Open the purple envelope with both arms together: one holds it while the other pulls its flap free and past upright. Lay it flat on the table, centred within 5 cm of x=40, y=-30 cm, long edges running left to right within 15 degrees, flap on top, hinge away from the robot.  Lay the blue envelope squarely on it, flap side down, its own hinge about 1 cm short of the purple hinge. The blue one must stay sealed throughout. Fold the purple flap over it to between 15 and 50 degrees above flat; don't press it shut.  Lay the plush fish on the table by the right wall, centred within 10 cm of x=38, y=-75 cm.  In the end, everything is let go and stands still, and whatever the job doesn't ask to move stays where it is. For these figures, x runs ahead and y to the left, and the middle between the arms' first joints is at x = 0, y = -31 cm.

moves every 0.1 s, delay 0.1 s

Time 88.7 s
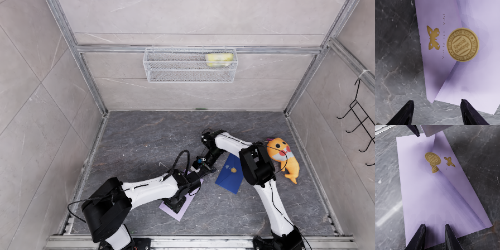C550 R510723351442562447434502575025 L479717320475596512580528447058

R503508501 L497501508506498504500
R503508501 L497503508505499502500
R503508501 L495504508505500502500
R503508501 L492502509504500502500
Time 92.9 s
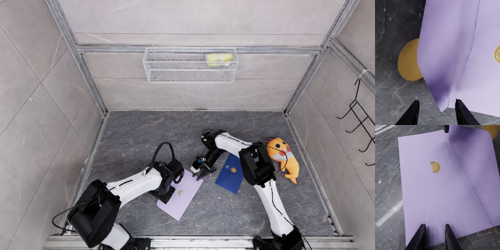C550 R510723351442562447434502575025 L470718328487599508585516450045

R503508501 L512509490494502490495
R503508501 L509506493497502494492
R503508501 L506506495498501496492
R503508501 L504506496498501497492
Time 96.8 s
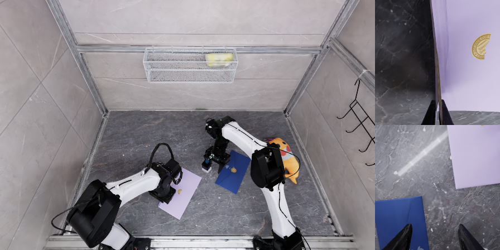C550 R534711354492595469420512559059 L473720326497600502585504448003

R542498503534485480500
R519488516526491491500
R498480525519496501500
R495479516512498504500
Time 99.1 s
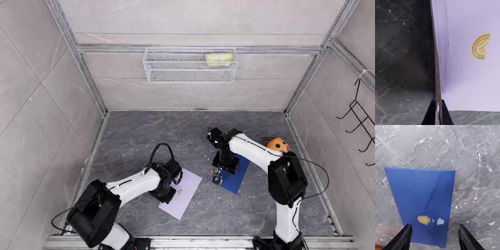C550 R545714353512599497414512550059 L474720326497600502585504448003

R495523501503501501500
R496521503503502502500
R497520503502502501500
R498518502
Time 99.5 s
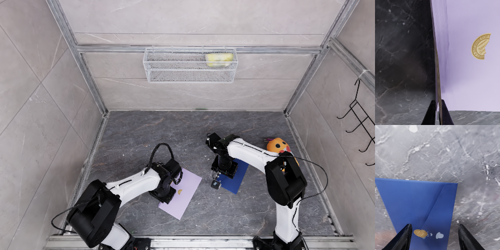C550 R544718352511599499414511550059 L474720326497600502585504448003

R498517501
R499518500
R501519499
R501520499
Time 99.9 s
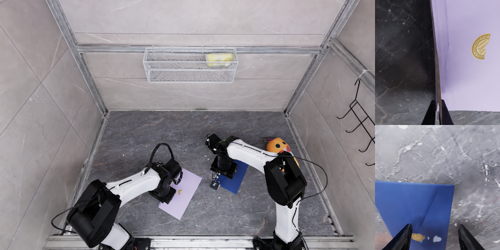C550 R543720353510599500414509551059 L474720326497600502585504448003

R501520499
R501519499
R501516499
R501513499
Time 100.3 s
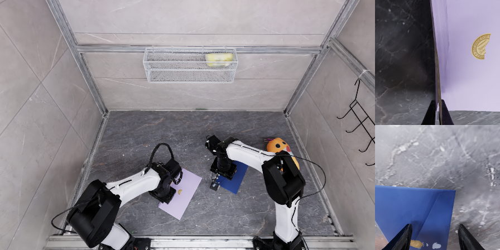C550 R543722353511599500414509551059 L474720326497600502585504448003

R501512498500501499495
R502512498499501499495
R502511498499501499492
R501509499499501499492
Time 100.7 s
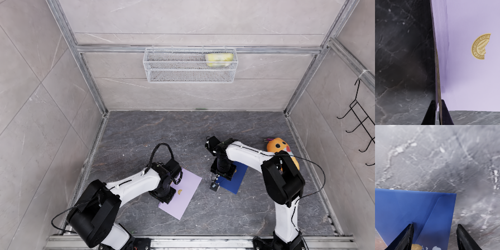C550 R543724353511599500414509551052 L474720326497600502585504448003

R501506500500501500492
R502506499499500499492
R503505498499500499492
R504505497499500498492
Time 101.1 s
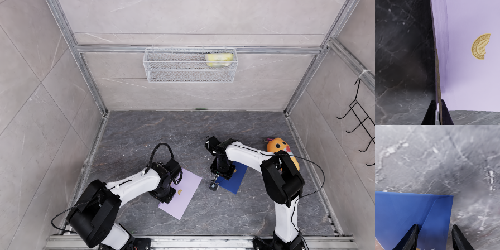C550 R542724353508600501415507551040 L474720326497600502585504448003

R505505496498500498492
R506504496498500497492
R506504495498500497492
R506504495498500497495
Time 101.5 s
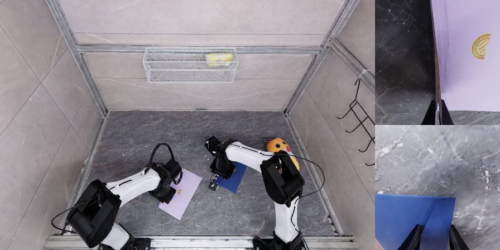C550 R542724354508600501415506552036 L474720326497600502585504448003

R506505495498500497495
R506504495498500497506
R506504495498500497500
R506504495498500497500
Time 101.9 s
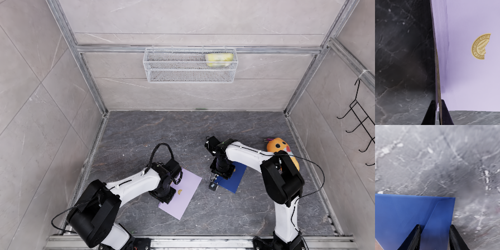C550 R542724354508600501415506552036 L474720326497600502585504448003

R506504495498500497500
R506504495498500497500
R506504495498499497500
R506504495498499497500
R506504495498499497500
R506504495498500497500
R506504495498500497500
R506504496498500497500
R506504496498499497500
R506504495498499497500
R506489495498499497500
R506474495498500497500
R506460497497501498500
R504447502499502501500
R503439511500507508500 L502495507500503500500
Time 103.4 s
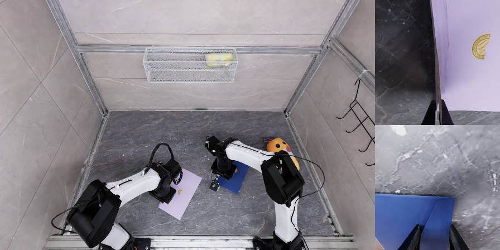C550 R543720352511599497415511552036 L474720326497600502585504448003

R506436513500511512500 L504489514500506500500
R511434519498519519500 L508485523500511500500
R511431522498523525500 L510485529500515500500
R510431523497526530500 L510492536499520501500
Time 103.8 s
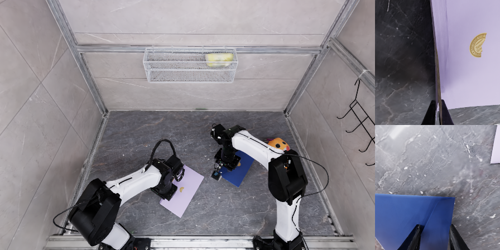C550 R546709358502600493422506562036 L476716330498600503583503444003

R507431522497527532500 L510497540498524502500
R504430522496528533500 L512501546498528502500
R502431522496528534500 L513501548499530501500
R501433521495528534500 L513501549499531501500
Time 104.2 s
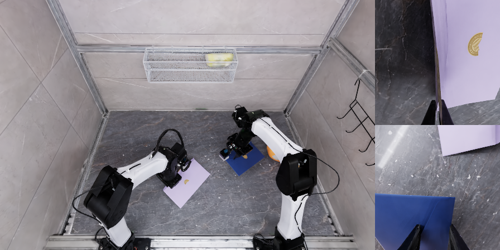C550 R553692369470595495448488585036 L481715345498600503567504426003

R502439521494528534500 L513501548499532501500
R502441522493528534500 L513502548498532501500
R502440524494528534500 L512504547498532501500
R498451516496519526500 L512504546497532501500
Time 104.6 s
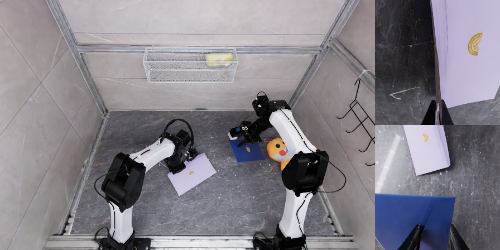C550 R557679378445583503480483597036 L487714361499600505544505410003

R494462508499511518500 L512505545497532501500
R491473501500504512500 L511506542497530501500
R491478499502501508500 L510508539496528501500
R493479500503501507500 L506510529496523501500
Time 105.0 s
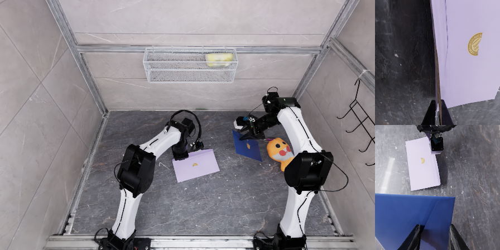C550 R558675380436577506492486599036 L492714377500600507518507402003

R494479501504500506500 L503512521495518501500
R495481501504500505500 L501514513495513501500
R497485500504500503500 L502514514495510501500
R499491499 L501515511496508500500
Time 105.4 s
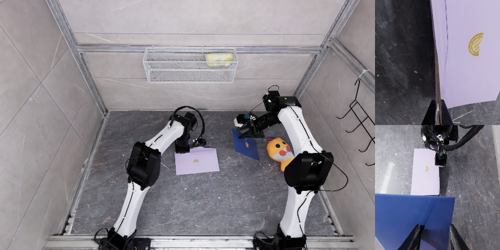C550 R556671380433574507493484598036 L495715384500600506504506400003

R500494499 L500516508496506500500
R501495499 L497516503496504500500
R501495499 L498515503497503500500
R501495499 L498513502497502500500
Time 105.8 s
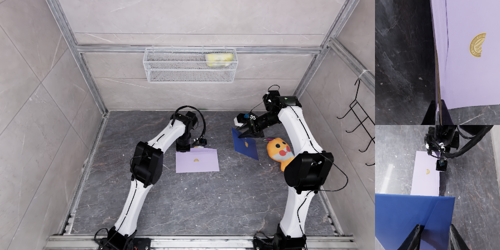C550 R556671380432573507493484598036 L495717386499600505500505400003

R500496499 L498512502497502500500
R501497499 L498511502
L498511502
L498510502
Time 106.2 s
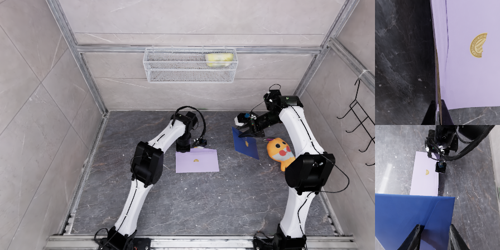C550 R556669380432573509493482598036 L495717386499600504500504400003

R500502500 L498510502
R500503501 L498509502
R501503501 L498506501
R501502501
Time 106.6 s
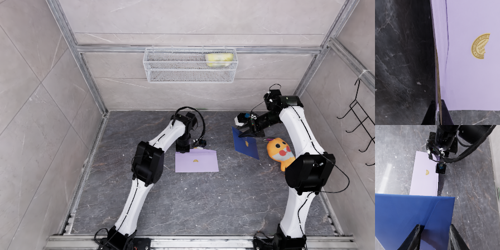C550 R556669380432573509493482598036 L495720386499600502499502400003

R501502501
R500502501
R500502500
R500502501
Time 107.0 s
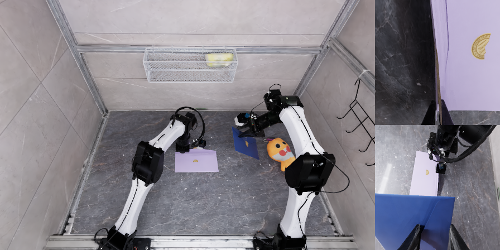C550 R556669380432573509493482598036 L494720386499600502499502400003

R501502501 L500499500501500500527
R501502501 L500499500501500500527
R501502501 L500500500501500500516
R500502500
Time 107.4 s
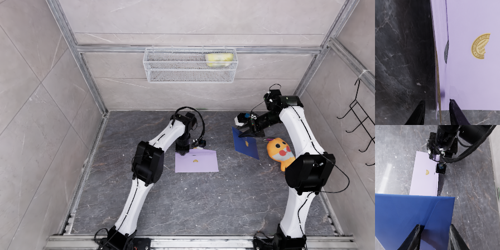C550 R556669380432573509493482598036 L494720386499600502499502400029

R500502500
R500502500
R501502500 L501497501
R501502500 L501496501
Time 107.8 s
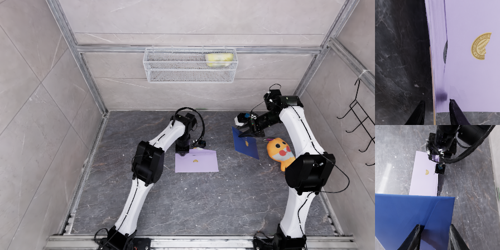C550 R556669380432573509493482598036 L494721386499600501499501400029

L497481501
L493467501
L492454499502498498500
L490445498503497497500
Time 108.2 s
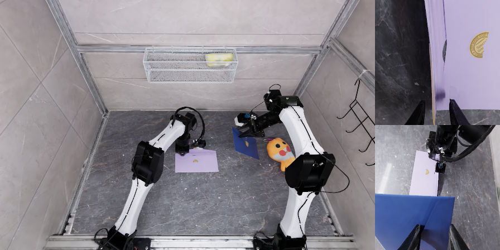C550 R556669380432573509493482598036 L494717386500600502499502400029

L495445484507490490500
L503447474511483484500
L513450463516474476500
L526451470524468469500
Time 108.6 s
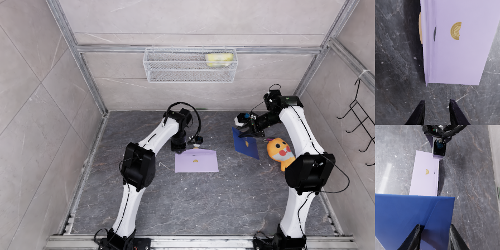C550 R556669380432573509493482598036 L489704376506600507512506401029

R494500500496504503500 L535454474528465465505
R489499500491508506500 L540455478529463462505
R484497500488512509500 L540453482529462461505
R479493500487514511500 L536451485529460460500
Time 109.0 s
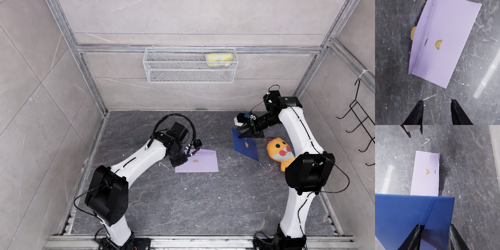C550 R556671380432573508499488599036 L496694359527590535544521413034

R476490500486514513500 L533448485529459460500
R476484500487515514500 L530446484529457459500
R476480500488515514500 L529446489526458457500
R476480499488516515500 L527447493523458454500
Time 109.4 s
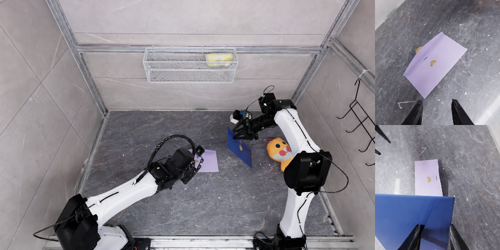C550 R550673380427568507514505599036 L506685346537567564574520436035

R475479500488516515500 L528452502517462449500
R475479501489516515500 L529455507514465446500
R476478503489515515500 L533458511510470442500
R476478503489515515500 L538463512508475441500
